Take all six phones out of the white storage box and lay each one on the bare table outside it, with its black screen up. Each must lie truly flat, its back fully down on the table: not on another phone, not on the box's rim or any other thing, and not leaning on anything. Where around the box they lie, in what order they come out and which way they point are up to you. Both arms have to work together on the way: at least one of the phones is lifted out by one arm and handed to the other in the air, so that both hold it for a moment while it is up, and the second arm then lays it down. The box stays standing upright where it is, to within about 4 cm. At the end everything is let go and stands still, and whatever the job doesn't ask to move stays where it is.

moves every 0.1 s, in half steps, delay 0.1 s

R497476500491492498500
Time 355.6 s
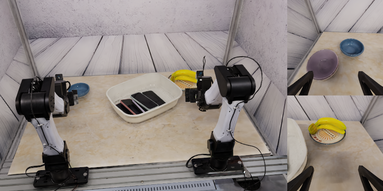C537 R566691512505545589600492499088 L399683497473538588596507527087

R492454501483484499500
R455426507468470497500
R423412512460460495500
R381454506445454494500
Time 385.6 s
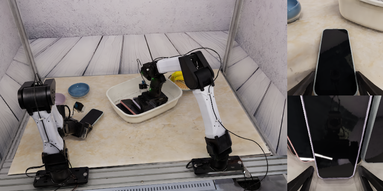C537 R506707494484599495584516553086 L426711473536558573590498457075

R499504502
hold
hold
hold
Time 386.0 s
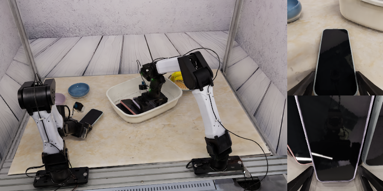C537 R505707494485599495584516552086 L426711473536558573590498457075

hold
hold
R503502500500500500460 L500500500500500500514
R503502500500498500460 L500500500500500500513
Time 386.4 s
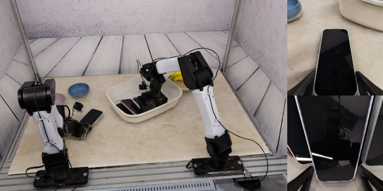C537 R505707494484599495584516552081 L426711473536558573590498457075

R501502498500498500460 L500502500500500500512
R501502498501498498460 L498506496
R501502498501498498460 L498510496
R504502498 L498512493494498501500
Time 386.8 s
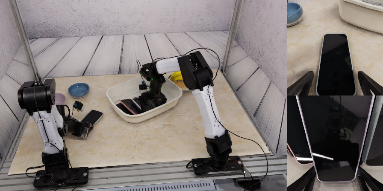C537 R505707494484599494584516552075 L426710474536556574590499457086

R503480500 L498494490494498501500
R503458500 L495476488
R499416504501498498490 L491454482
R494378508503498497490 L491444480
R505352497507496495490 L493450476492502501500
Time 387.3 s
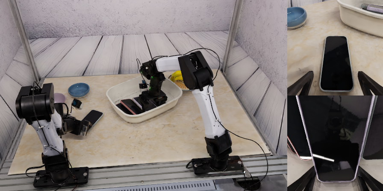C537 R506705493487599493584515552075 L425706473535556575591500458086

R526348475506496492490 L496458473490504500500
R570384425502494488490 L497472472487504500500
R599404392505492488490 L500480472488504498500
R617428377508492491490 L503484477490504500500
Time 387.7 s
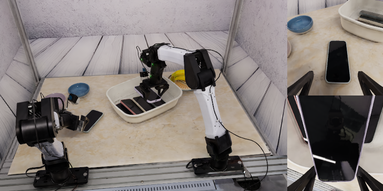C537 R510687492491600496585510552075 L423696470534555576591500459086

R622448383511494493490 L501482483493504499500
R616468394514494496490 L502484491
R617480402514494496490 L500486497
R607504412515494497490 L502488501
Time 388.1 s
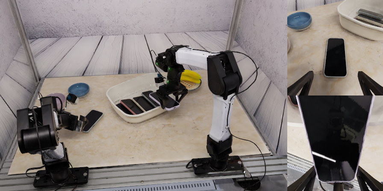C537 R530681470497600495583505555075 L423695467535558573591497459086

R596526421515492497490 L500486503
R565560447513494500490 L501484506505504504500
R537582474512494502490 L499482507505504504500
R510584503512494505490 L499484507505504504500
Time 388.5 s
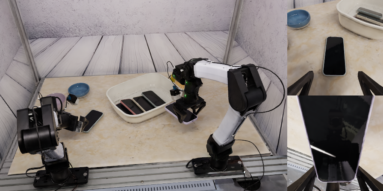C537 R546688455501600497583501556075 L424696467535559572591496459086

R495578519515496507490 L499488504
R487562528516498508490
R486558530515498507490
R487548525512498507490
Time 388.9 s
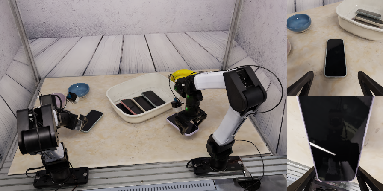C537 R548702453501600498582500557075 L423694468536558573590498457086

R489542522512498507490
R491532521511500506490
R490528518511500506490
R492522516509500505490
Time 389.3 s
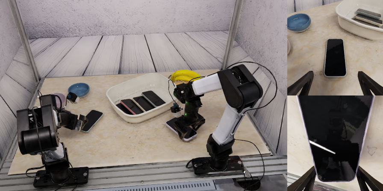C537 R548709454501600499582500558075 L423694467536559573590498457086

R493520512509500505490
R493510512507500504490
R494504511506500505490
R494498511505500504490
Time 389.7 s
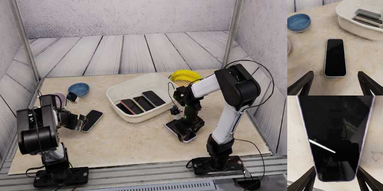C537 R547712454500600500582500558075 L423694468536558573590498457086

R494498511505500504490
R496498507
R496498507
R496498507
R496498507
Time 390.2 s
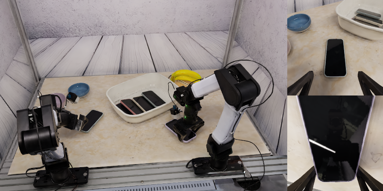C537 R547713455500600501582500558075 L423694468536558573590498457086

hold
hold
hold
hold
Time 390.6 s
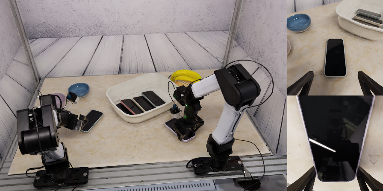C537 R547713456499600502582499558075 L423694468536558573590498457086

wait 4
R500498497500500500514
R501498498500500500513
R500498500502500501512
hold
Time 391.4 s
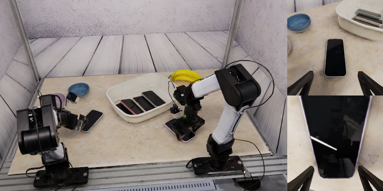C537 R547712456498600503582499558087 L423694468536558573590498457086

R501502496
R501504496
R500482500
R496460505
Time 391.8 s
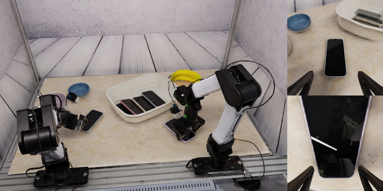C537 R547712456498600503582499558087 L423694468536558573590498457086

R482428532500500503500
R469404557502500507500
R461392572502502510500
R462398568495502509500
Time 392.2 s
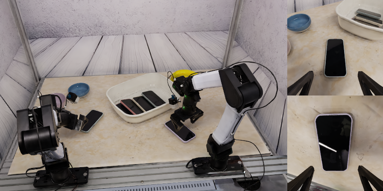C537 R543701464495600508582499557087 L423694468536558573590498457086

R461412566491500508500
R456422572491500508500
R447442589492500509500
R440456604494500511500
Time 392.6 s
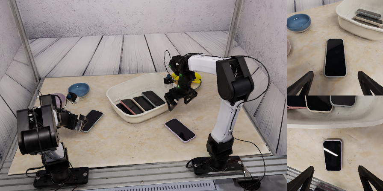C537 R536685479490599510583503556087 L423694468536558573590498457086

R433482616493500512500
R429500623494500511500
R430524619495500512500
R431540615497500513500
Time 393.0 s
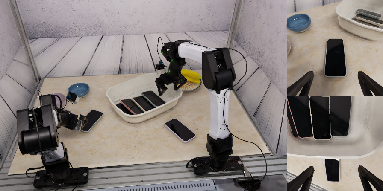C537 R525681500484598511583507556087 L423694468536558573590498457086

R445556592497502513500
R452564580497502513500
R462562559498502512500
R465554554501502511500
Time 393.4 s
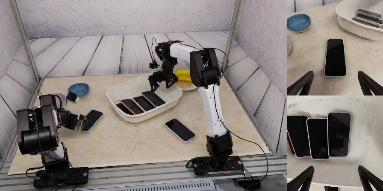C537 R518690514480598509582512555087 L423694468536558573590498457086

R471544541502502510500
R475538536504502508500
R481534526504502508500
R485532521503502505500
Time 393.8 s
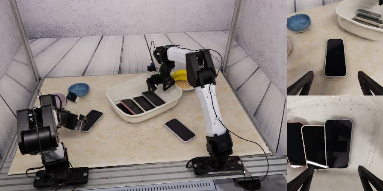C537 R515696519478597509582514555087 L423694468536558573590498457086

R487526515
R491528508
R493528505
R494528501
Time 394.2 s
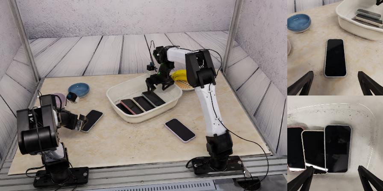C537 R514697521476596513582513556087 L423694468536558573590498457086

R496528499494502501500
R496528499494502501500
R496522499
R496514499
